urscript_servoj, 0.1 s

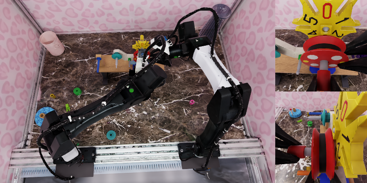R joints 11 110 97 -49 -61 -60, 403 -76 234, 4 91 -42, 100 -4 0, 24. L joints -57 104 91 -30 -46 -34, 356 -36 243, 86 -4 -50, -5 -100 0, 19. Camera 5 -2 879, 34 -1 -94, -4 -100 0
servoj([0.1918, 1.9229, 1.6986, -0.8491, -1.0589, -1.0421]) # right
rq_move(189) # right
servoj([-1.0004, 1.8157, 1.5924, -0.5299, -0.8042, -0.5930]) # left
rq_move(203) # left

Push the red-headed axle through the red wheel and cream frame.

rq_move(227) # right
servoj([-0.9904, 1.8370, 1.6183, -0.5214, -0.8199, -0.6000]) # left
rq_move(245) # left
